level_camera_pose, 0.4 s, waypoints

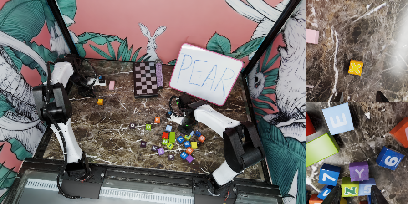R 180 864 382, -2 100 8, 51 -6 86, 38. L -311 811 571, 34 94 5, 17 -1 -99, 40. Camera 920, 2 84 54, 100 -2 0
R545716345498600508551494586038 L422703393534594505517499401040

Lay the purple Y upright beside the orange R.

R545725348500600500547500588038
